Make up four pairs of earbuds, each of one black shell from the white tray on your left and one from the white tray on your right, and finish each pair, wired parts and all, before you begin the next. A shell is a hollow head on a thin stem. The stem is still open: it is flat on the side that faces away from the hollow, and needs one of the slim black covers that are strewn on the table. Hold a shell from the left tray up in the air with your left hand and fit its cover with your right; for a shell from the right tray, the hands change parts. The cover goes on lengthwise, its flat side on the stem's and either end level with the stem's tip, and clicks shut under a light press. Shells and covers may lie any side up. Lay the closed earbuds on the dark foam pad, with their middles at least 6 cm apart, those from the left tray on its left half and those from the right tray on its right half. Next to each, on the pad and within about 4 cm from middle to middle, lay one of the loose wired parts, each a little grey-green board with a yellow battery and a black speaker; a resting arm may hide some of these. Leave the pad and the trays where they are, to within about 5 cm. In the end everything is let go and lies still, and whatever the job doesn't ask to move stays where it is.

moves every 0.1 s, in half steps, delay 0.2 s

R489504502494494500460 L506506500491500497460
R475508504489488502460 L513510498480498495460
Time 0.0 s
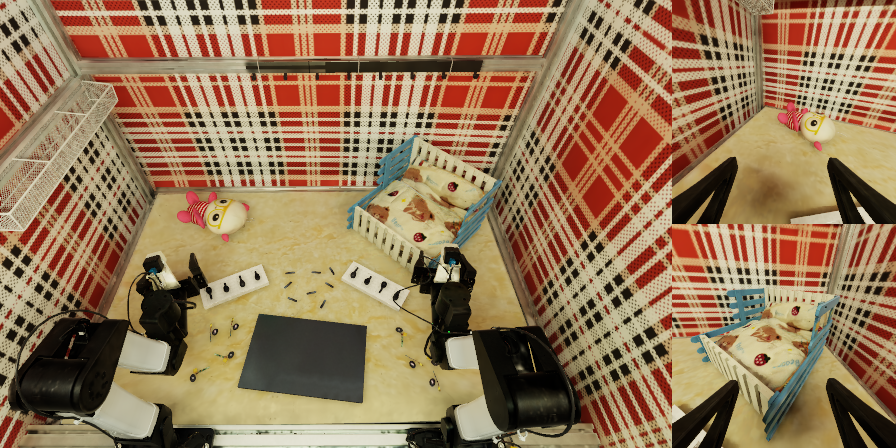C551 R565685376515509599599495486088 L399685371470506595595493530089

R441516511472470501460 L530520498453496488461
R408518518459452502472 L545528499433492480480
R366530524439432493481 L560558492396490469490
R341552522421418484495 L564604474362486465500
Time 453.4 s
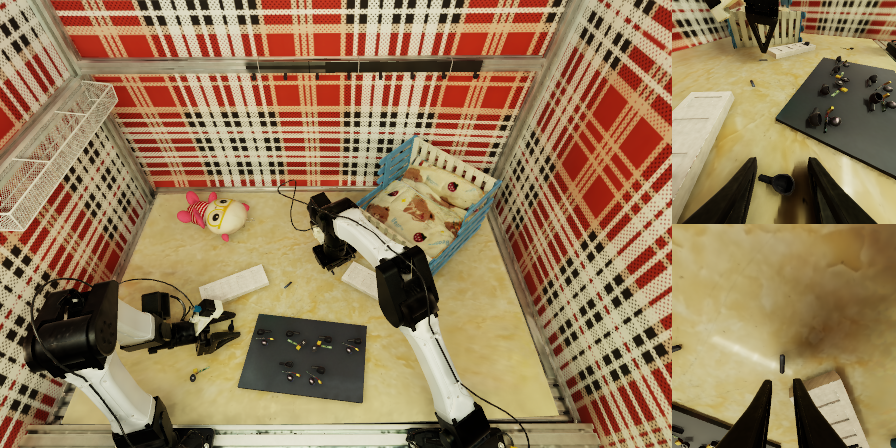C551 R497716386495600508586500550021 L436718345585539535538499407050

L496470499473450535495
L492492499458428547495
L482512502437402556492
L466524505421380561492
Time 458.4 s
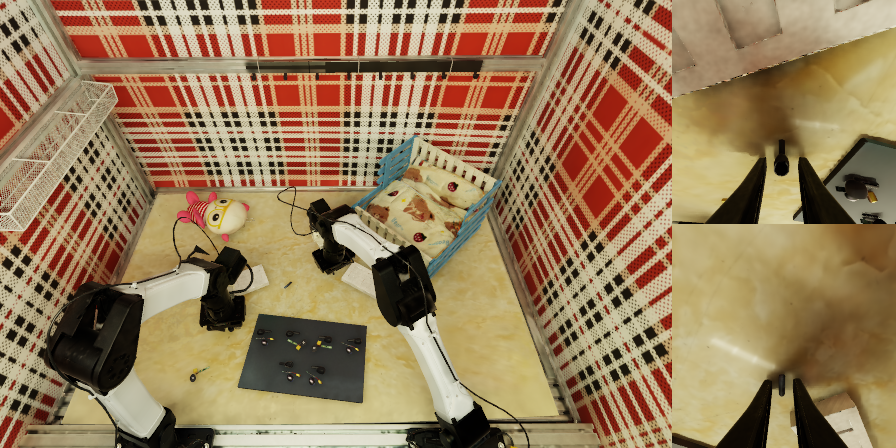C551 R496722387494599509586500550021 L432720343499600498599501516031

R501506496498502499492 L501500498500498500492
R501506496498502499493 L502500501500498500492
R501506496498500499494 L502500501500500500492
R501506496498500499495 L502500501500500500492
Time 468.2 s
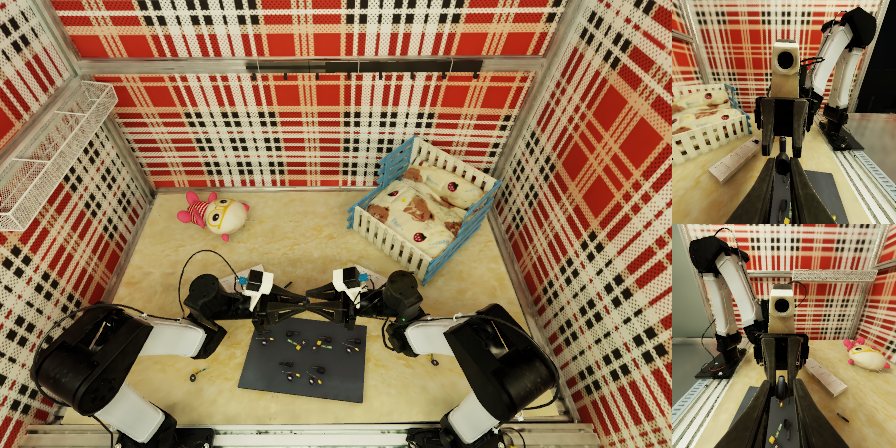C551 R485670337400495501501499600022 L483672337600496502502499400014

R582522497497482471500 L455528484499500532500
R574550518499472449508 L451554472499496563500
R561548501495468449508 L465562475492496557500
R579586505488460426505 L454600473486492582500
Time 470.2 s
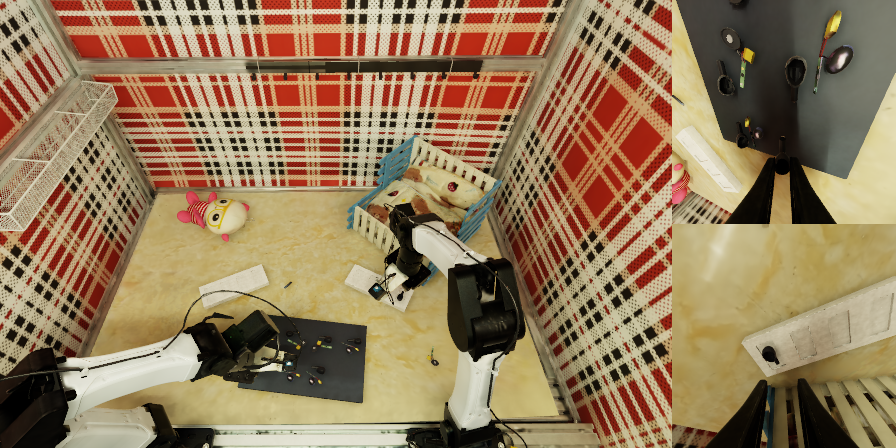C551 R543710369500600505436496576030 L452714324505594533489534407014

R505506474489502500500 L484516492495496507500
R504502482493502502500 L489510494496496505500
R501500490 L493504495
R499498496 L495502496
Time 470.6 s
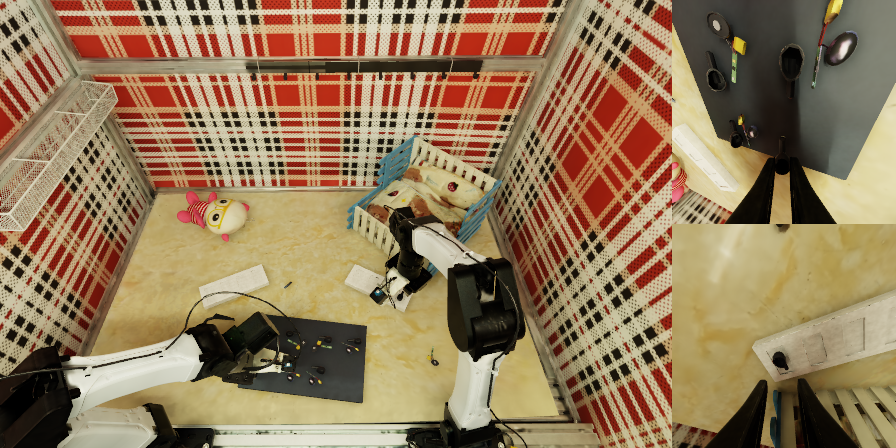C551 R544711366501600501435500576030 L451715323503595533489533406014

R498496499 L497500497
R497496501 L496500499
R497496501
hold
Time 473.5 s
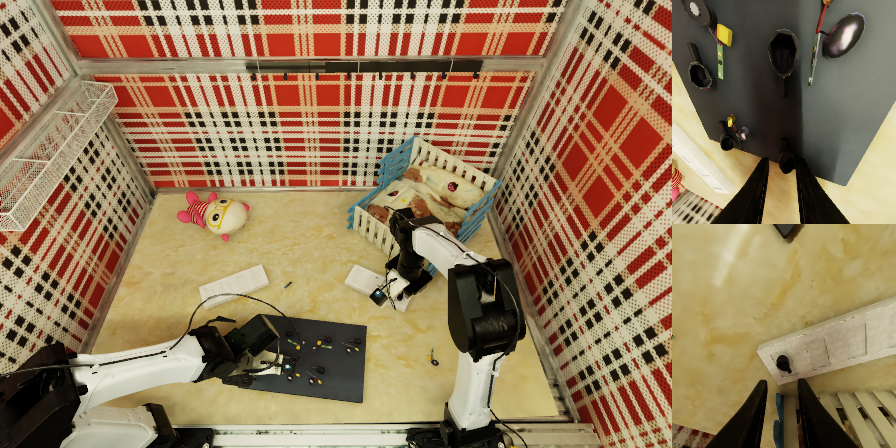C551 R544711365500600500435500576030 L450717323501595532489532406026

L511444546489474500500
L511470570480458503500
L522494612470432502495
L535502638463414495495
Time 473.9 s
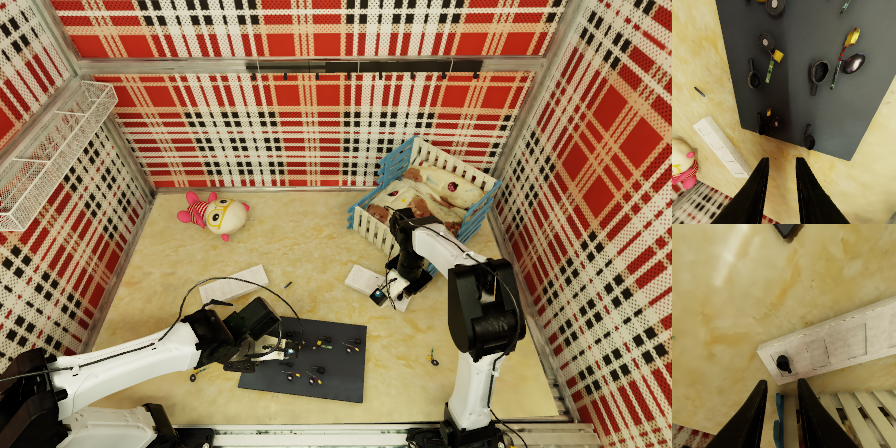C551 R544711365500600500435500576030 L453706329501594533495533406026

L548504657465402485500
L549508660464396481500
L540524627464406481500
L529538596464414481500
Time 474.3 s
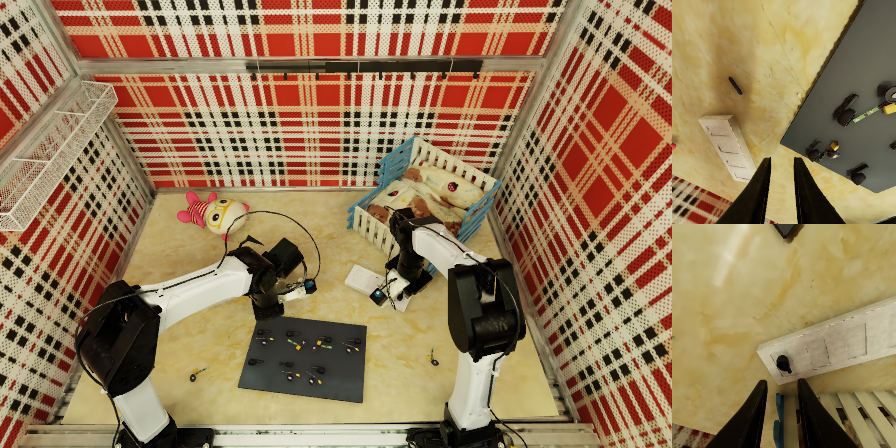C551 R544711365500600500435500576030 L459706356492598518534520408022

L514542543469438487500
L508540513474454491500
L503526491479472494500
L502516488485482495500
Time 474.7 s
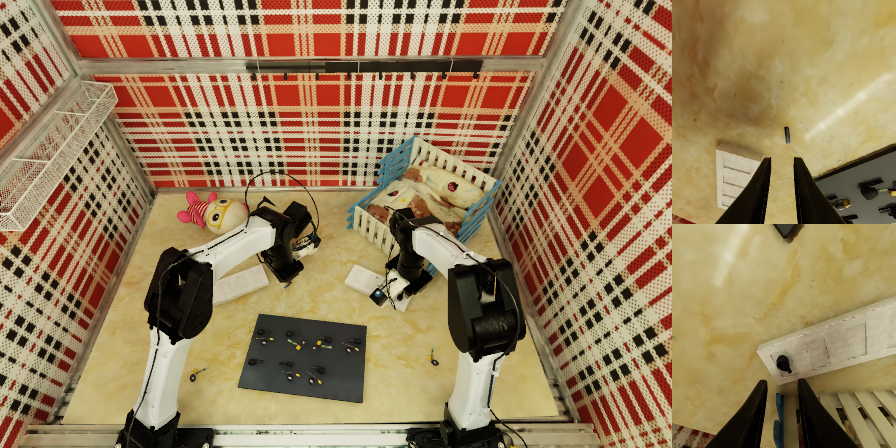C551 R544711365500600500435500576030 L465712376497600507567508426022

L499508491489488496500
L498506493492490497500
L496506494492492499500
L496506494492492499500
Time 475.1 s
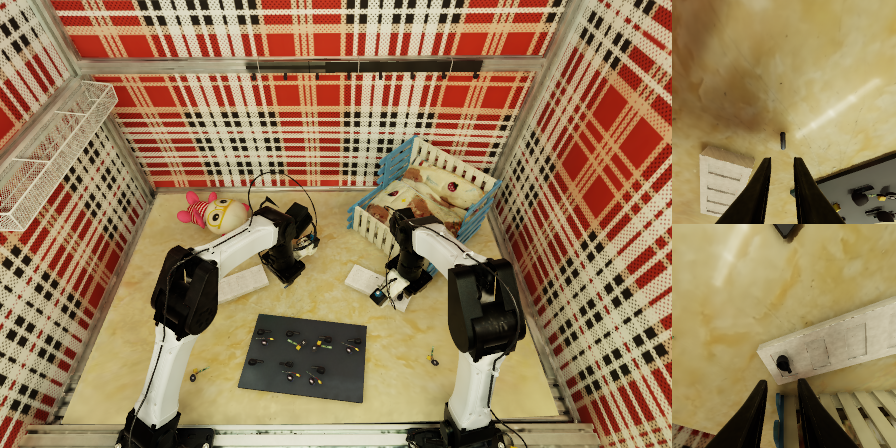C551 R544711365500600500435500576030 L466714376498600503572503431022

L496506494492494499500
L496506494492494499500
L497504497494494500500
L497504497496496499500
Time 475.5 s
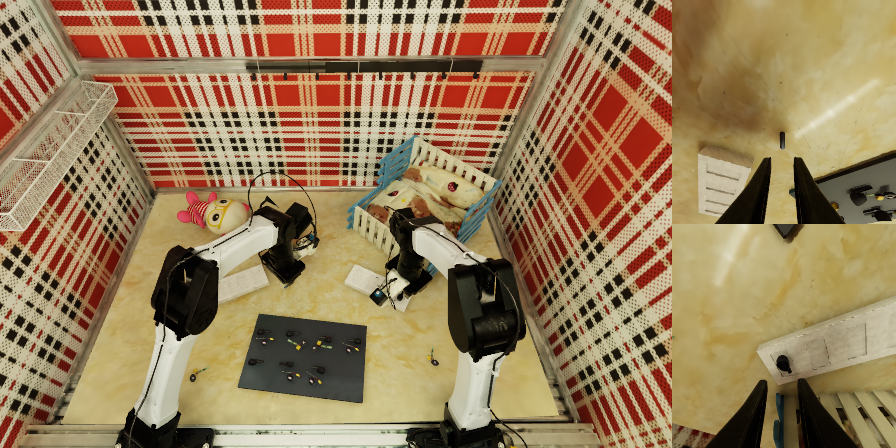C551 R544711365500600500435500576030 L465715375498600502573503431022

hold
hold
hold
hold
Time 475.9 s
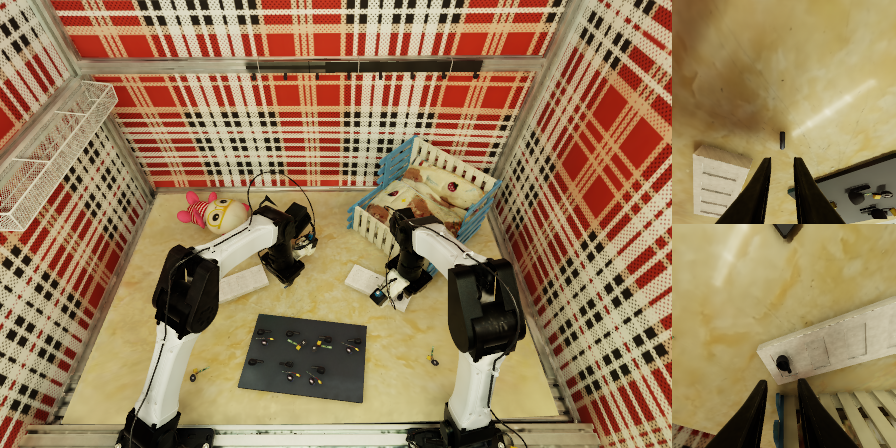C551 R544711365500600500435500576030 L465715375498600500574501433022

R498500499 L499500502
R494500498 L501500504
R492504497 L502504507
R491506497 L503508510
R493514495 L503518510
R494522494 L502524507
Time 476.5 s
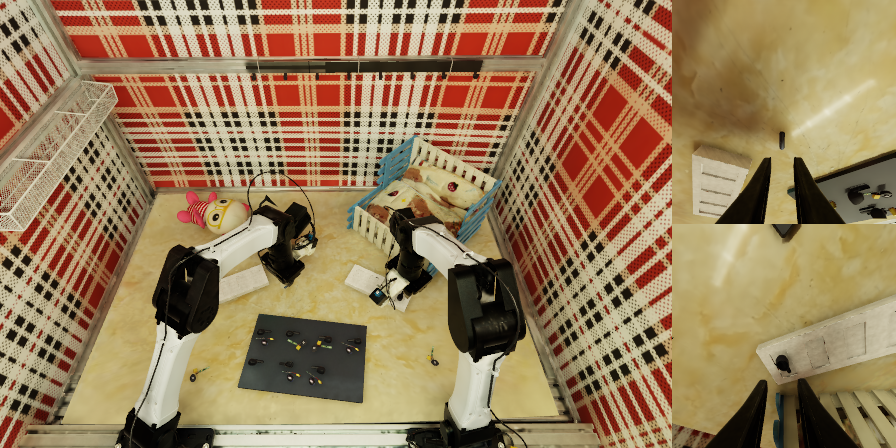C551 R544711365500600500436500577030 L465715375499600499574501433022

R494530492 L502528507
R496534494 L502534505
R495534496 L501536503
R496534494 L499534502
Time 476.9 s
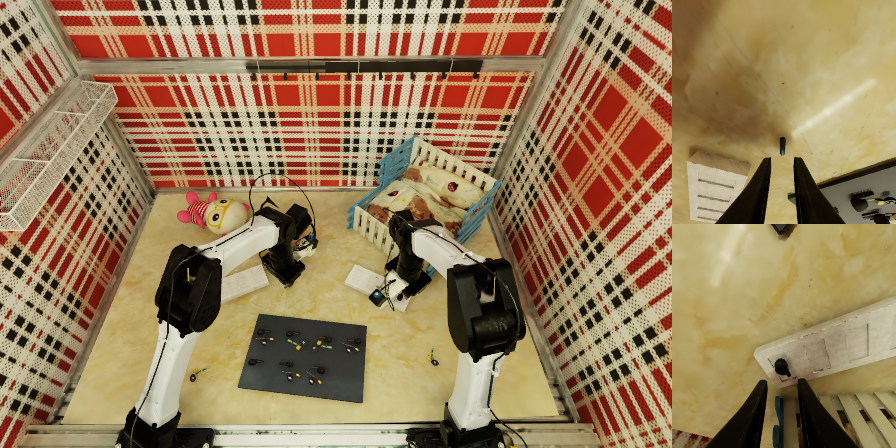C551 R543713365500600501436499577030 L465717375498600499574501433022

R496530492 L501524503
R496528492494498498500 L501516503
R496524492494498498500 L501512503
R497522490492498497500 L500512500
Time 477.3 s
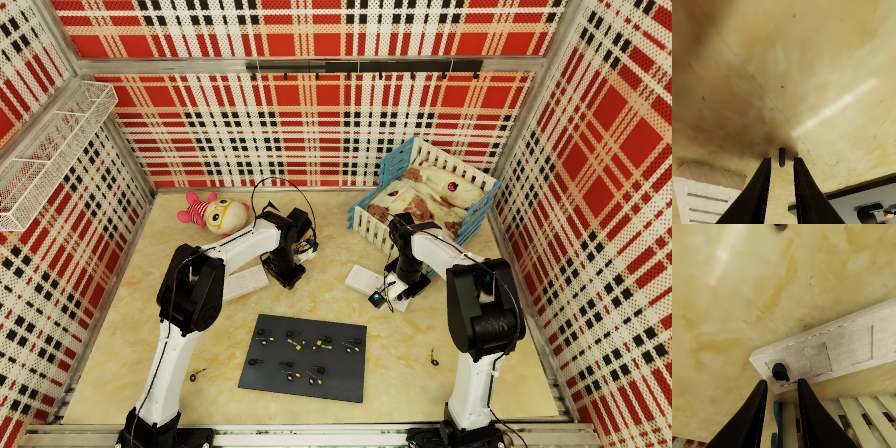C551 R543714365499600503436498577030 L465721375498600499574501433022

R498522489492498497500 L498512499
R498522489492498497500 L498512499
R498520489492498497500 L500510500
R501514492 L499506502
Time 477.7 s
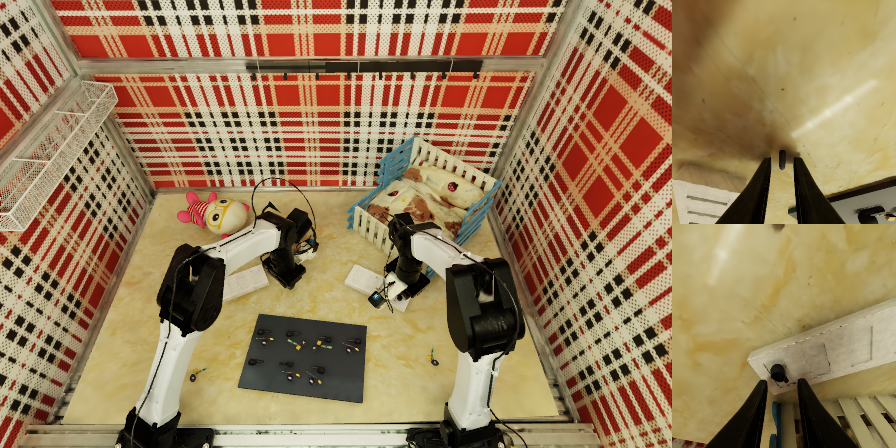C551 R543715365499600502436498577030 L465721376498600499574501433022

R501508496 L500504500
hold
hold
hold
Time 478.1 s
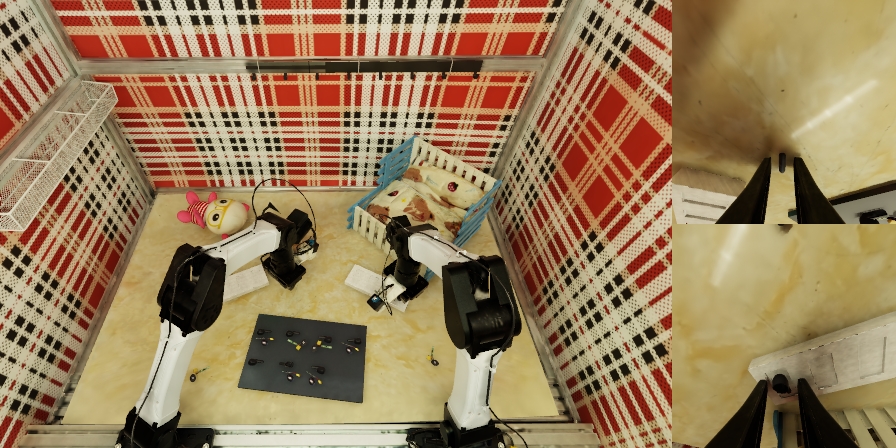C551 R543717364500600500435500576030 L465722376498600499574501433022

R501500498500500500495 L498504499499502502495
R501500498500500500495 L500504500499502502495
R500500500500500500492 L498502499499502502492
R499498502500500500492 L498502499499500502492
R499498502500500500492 L498502499499500502494
R499498502500500500492 L498502499499500502495
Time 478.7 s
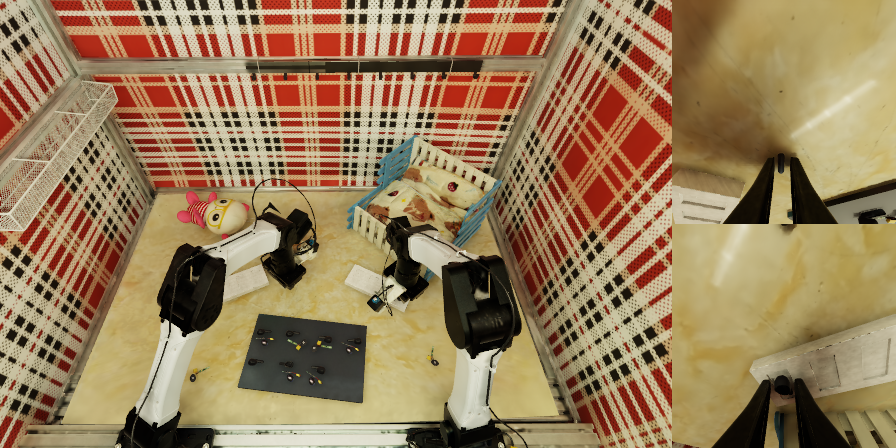C551 R543718364500600499435501576022 L466722376499600499574500433013

R499498502500500500492 L498502499499502502495
R499498502500500500494 L498502499499502502495
R499498502500500500495
R499498502500500500495
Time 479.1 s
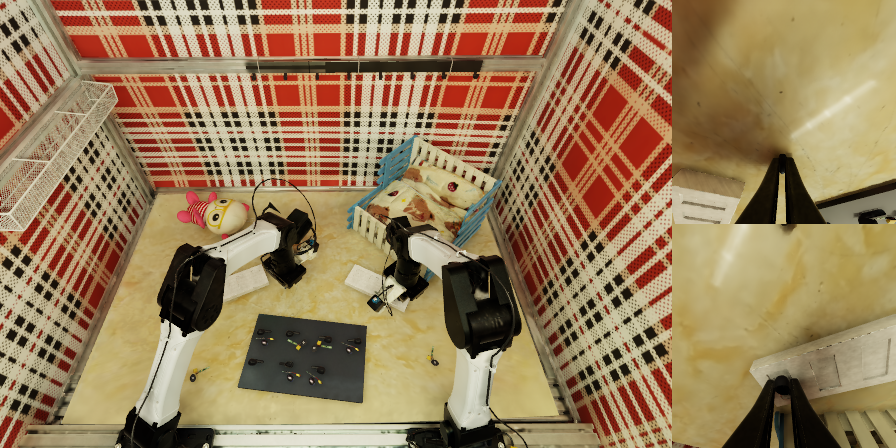C551 R543718364500600499435501576015 L466722376499600499574500433005

R499498502500500500506
L498502499499500502506
hold
hold
L498504499
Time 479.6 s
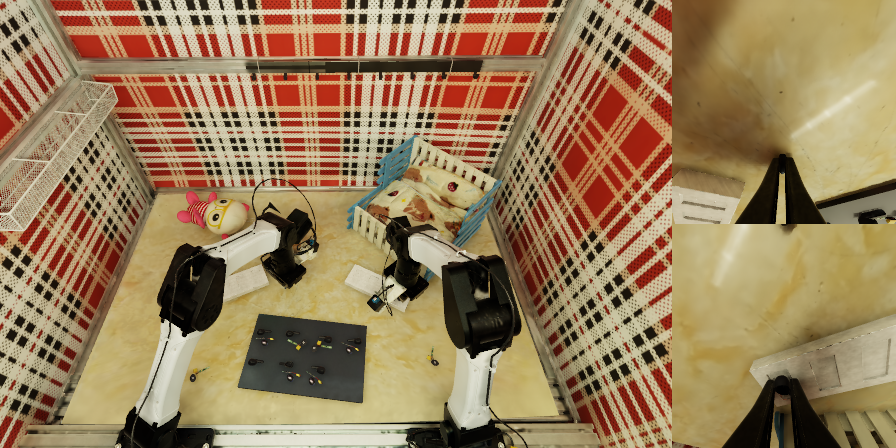C551 R543718364501600499435501576015 L466722376499600499574500433005

R499488502 L498492499
R499478502 L498482499
R496454499499500502500 L499456497500502500500
R494432494499502504500 L501430498503504497500
R474420478487510519500 L505408485518518485500
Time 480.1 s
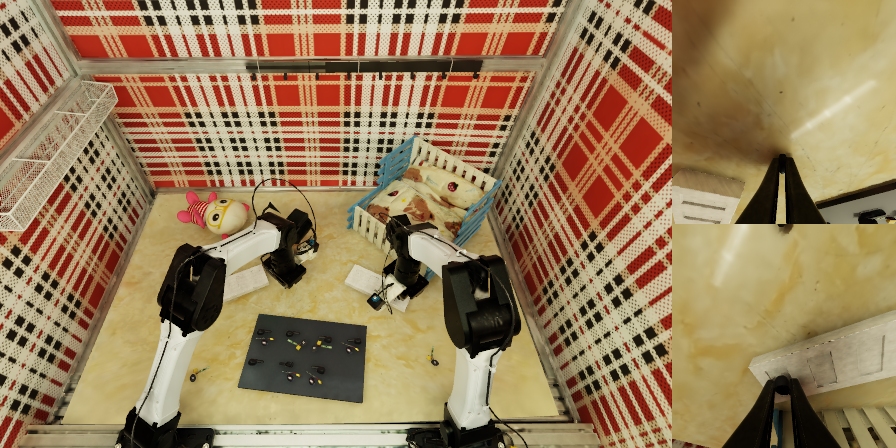C551 R543716365501600499435501576015 L466722376499600499574500433005

R451412463475518534500 L511392474532530471500
R412406439458532564500 L522370451556552446500
R382404415444544586500 L544352450577570421500
R355402395433552610500 L563344448592586397500
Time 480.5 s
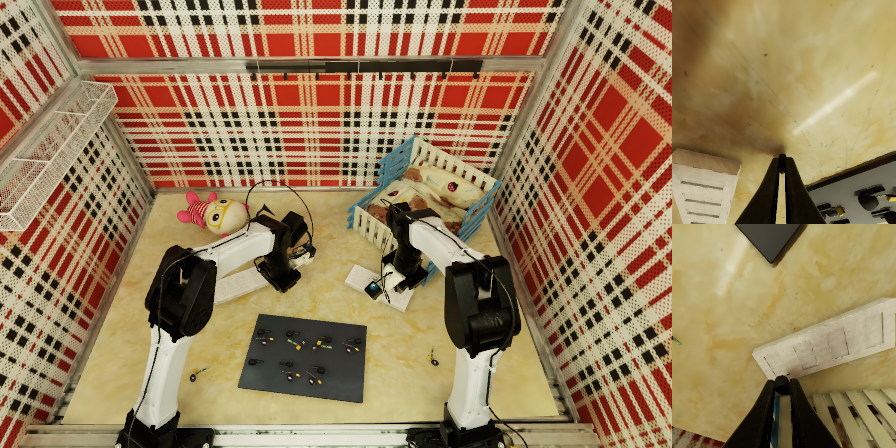C551 R538706365492600495438499579015 L462718369501600499569499428005

R337392391431558626500 L578338456600594381500
R329376396442562639500 L582334455600596370500
R323360407452566646500 L584326443600596364500
R336356437471560640500 L581322435591592365500
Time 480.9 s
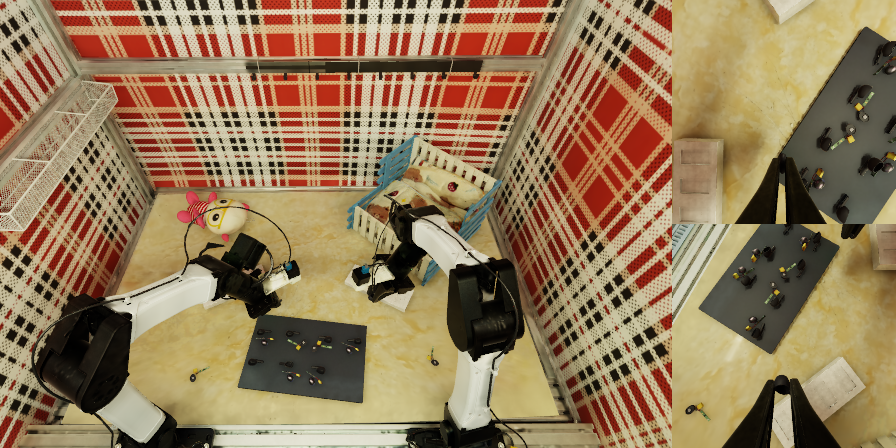C551 R519697350445580475459501591015 L463704353546587521540501409005

R348354461487550636500 L574318424586586367500
R379366487496540618500 L558326434574570388500
R398380476498534606500 L541340438563558406500
R418384462503524592500 L525370449548544430500
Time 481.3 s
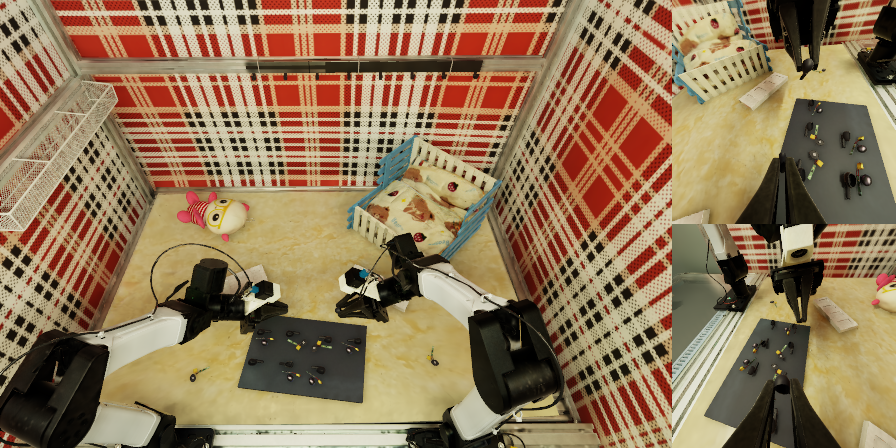C551 R500687340410542487487504599015 L471692344590539518513514402005

R435374456508518584500 L512396460538532452500
R452372451511512576500 L504412470532522469500
R468374452512508566500 L500426481528514480500
R481384459516506555500 L499444485522510487500
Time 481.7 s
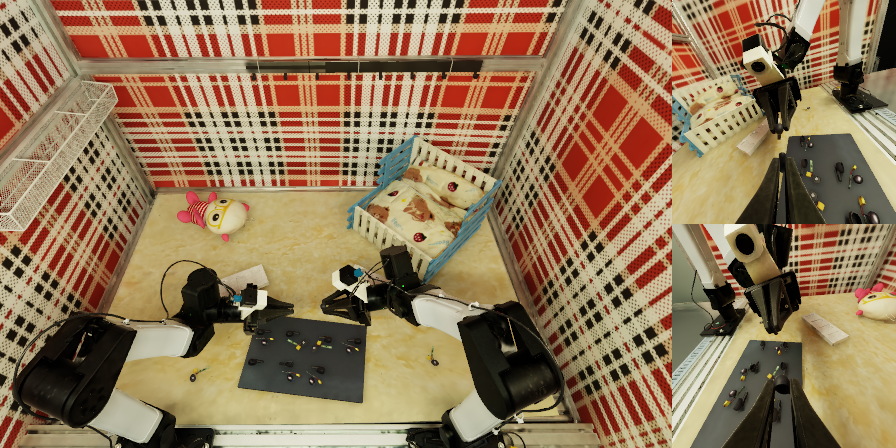C551 R492688342404526495497508600015 L476682339599509507504525403005

R492396469518504545500 L498456487516508491500
R500412483520502533500 L498462489513506492500
R504430495520502522500 L499468491511504493500
R505450493518502515500 L500476494510502495500
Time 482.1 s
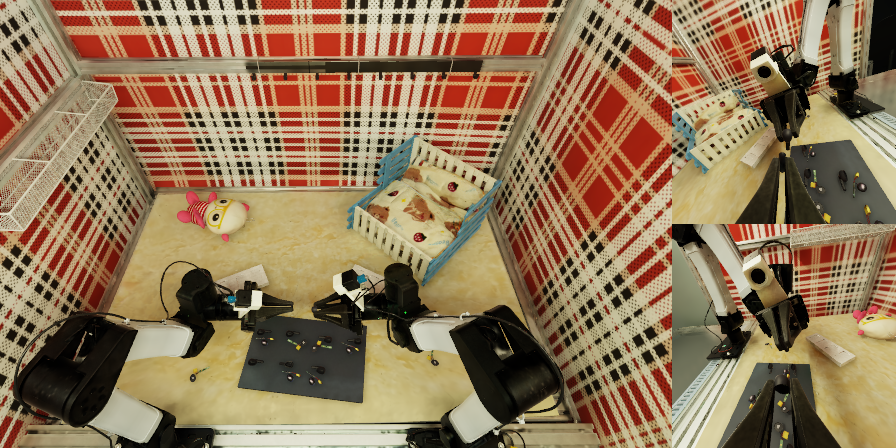C551 R488680337400508498499509600015 L476678338600504503502531405005

R505462493515502512500 L499488497
R505468491516502510500
R505474493514500507500
R503482497511500506500
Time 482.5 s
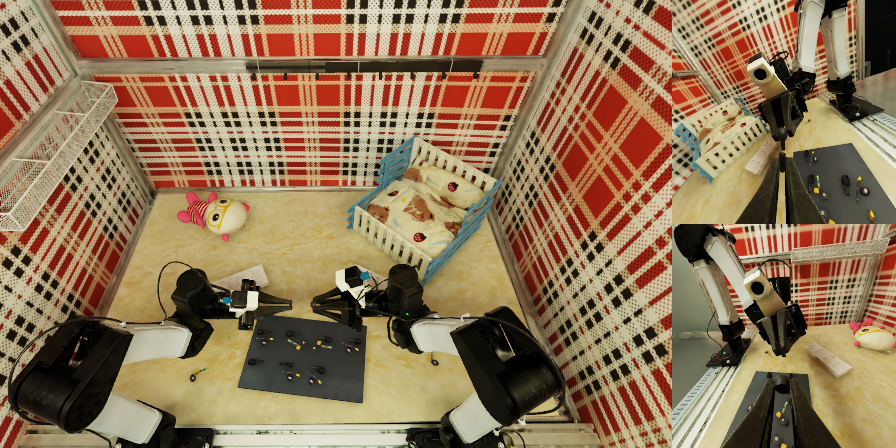C551 R488675337400503499499506600015 L476674337600501502501536407005

R503492499506500502500
R502498501
R500502500
hold
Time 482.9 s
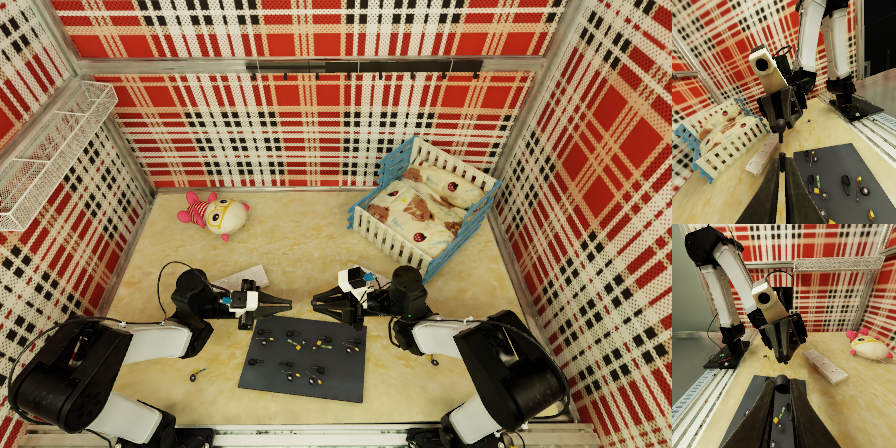C551 R488672336400500499499501600015 L476674337600501501501536407005

R500504500
R500504500
R500504500
hold
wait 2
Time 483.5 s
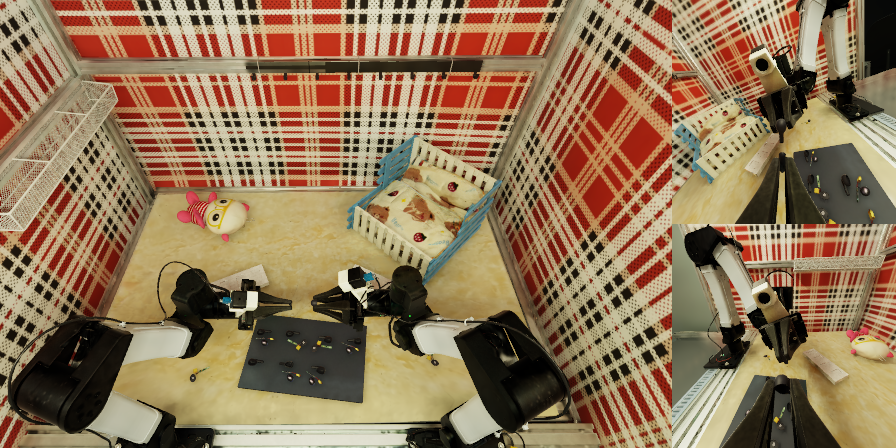C551 R488673336400501499499502600015 L476674337600501502501536407005

hold
hold
L506500500
L511502500498502499500
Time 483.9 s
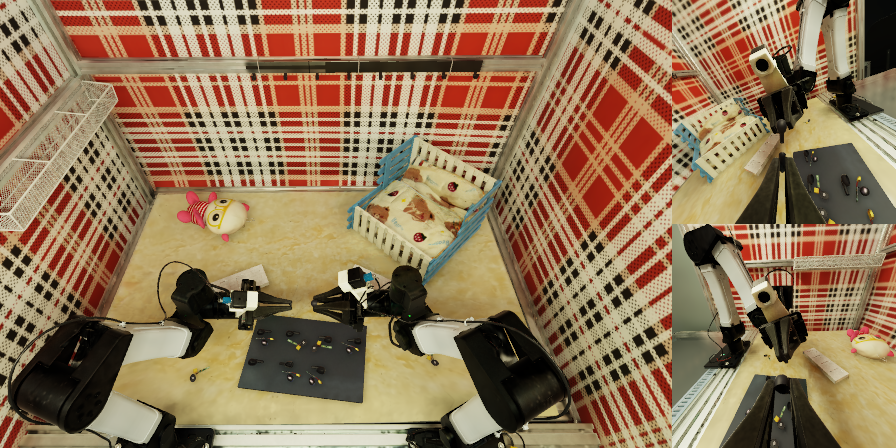C551 R488673336400501499499502600015 L476674337600501502501536407004

L523502502
L533502503
L541502504498502499500
L541496510
L531492513
L522492514
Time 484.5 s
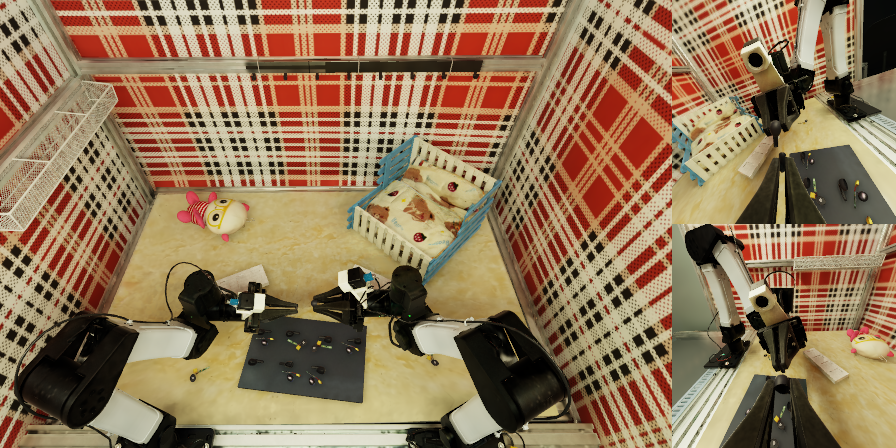C551 R488673336400501499499502600015 L480676336600502500499534406004

L515492512
L511490510
L510490508
L511490506
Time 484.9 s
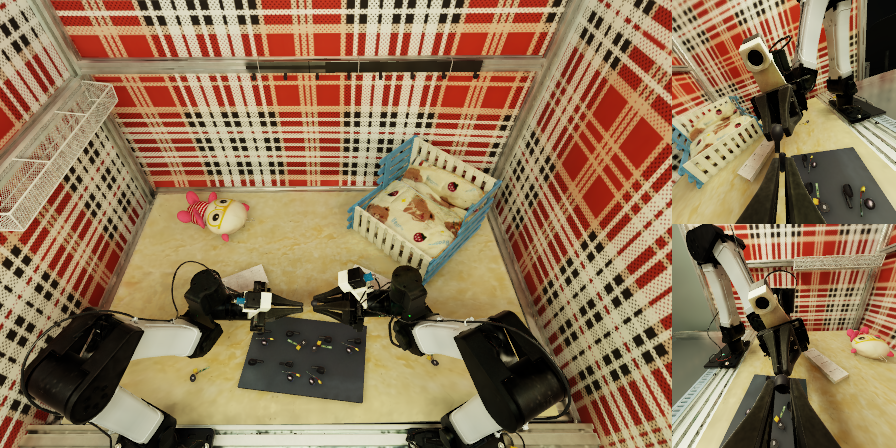C551 R488673336400501499499502600015 L482676336600502501500534406004

L511490506
L509492505
L505496504
hold
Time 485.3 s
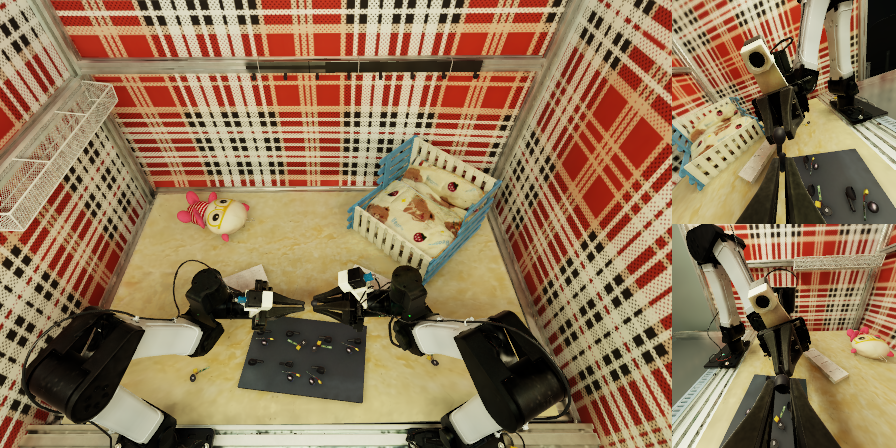C551 R488673336400501499499502600015 L483675337600502501500534406004

hold
hold
hold
hold
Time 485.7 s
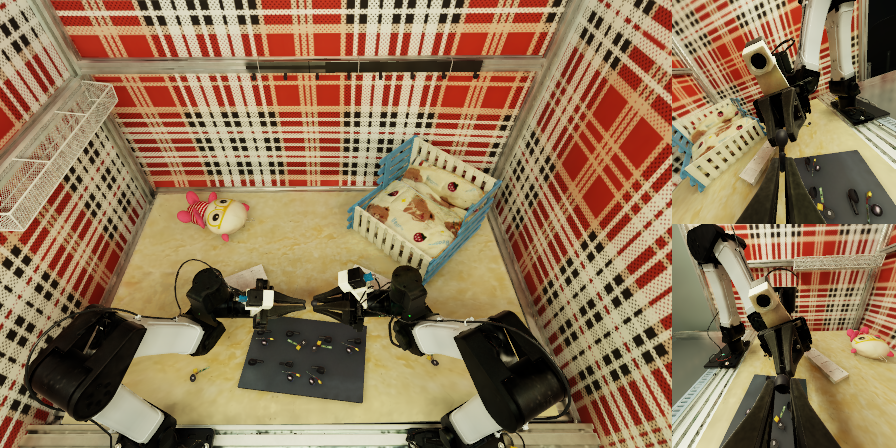C551 R488673336400501499499502600015 L483675337600501501500534406004

L504500501
L506500500
L513500500
L515502501
L518502502
L519500500
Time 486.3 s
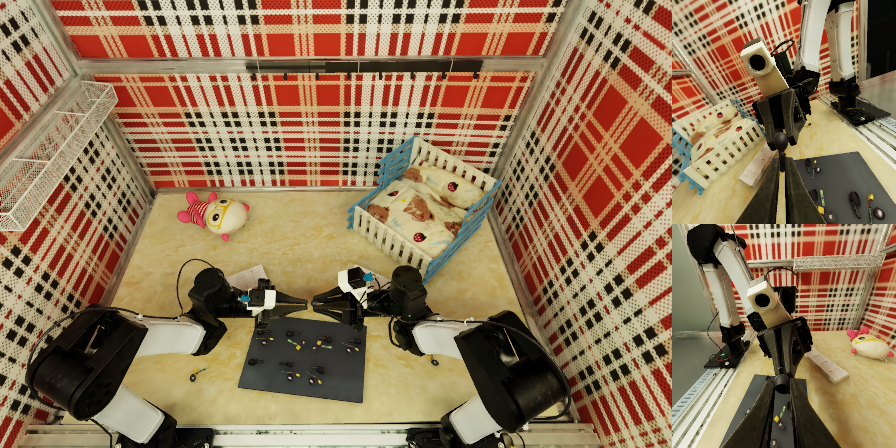C551 R488673336400501499499502600015 L484675337600501501500535406004

L517500500
L513500498
L511500500
L510500497
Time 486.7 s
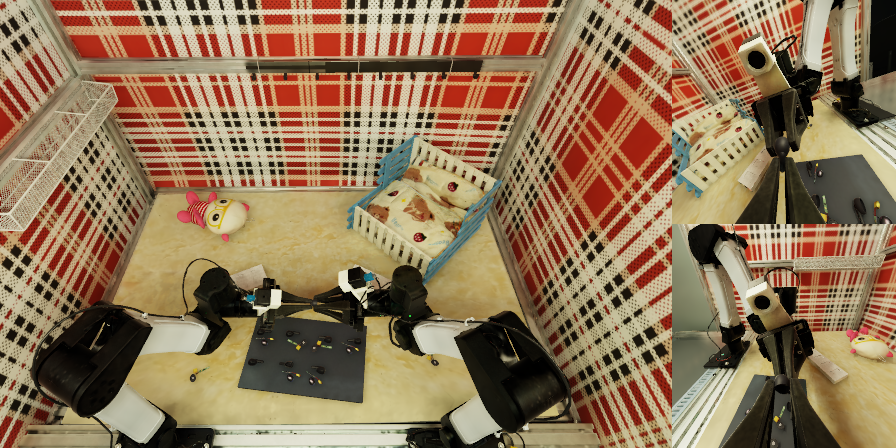C551 R489673336400501499499502600015 L487675338600501501501535406004

L508500496
L508502496
L508502496
L508500496
L508500496
L508500496
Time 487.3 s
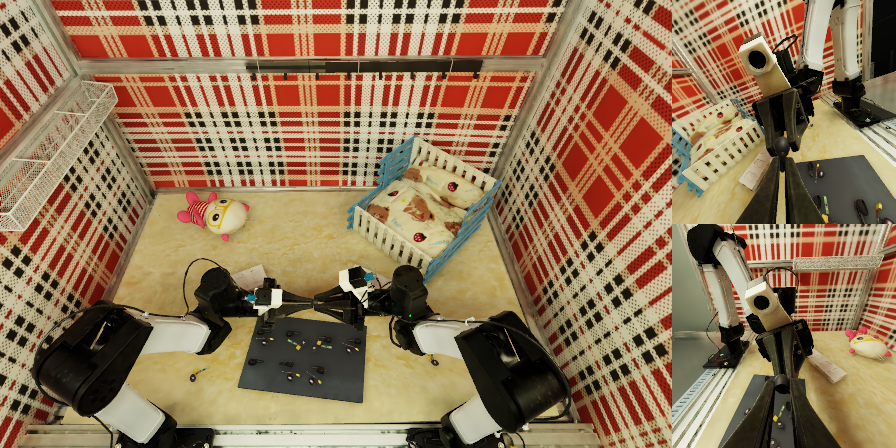C551 R489673336400501499499502600015 L487675338600501502501535406004

L506500496497502501518
L501502496497502501518
L497502497497502501511
L489506502
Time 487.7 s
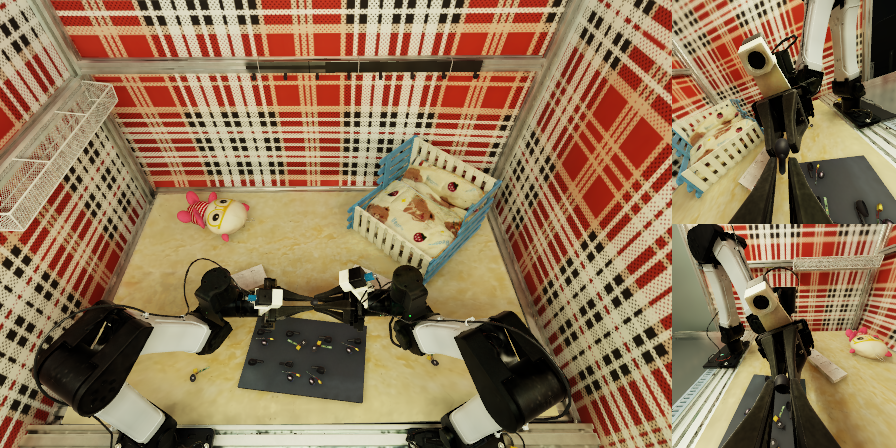C551 R489673336400501499499501600015 L488674338600501501500535406016

R508502503 L478506501
R514502503 L470506500
R527502501 L445506499
R537502498 L425506496
R541514491499506485500 L415512482493490513500
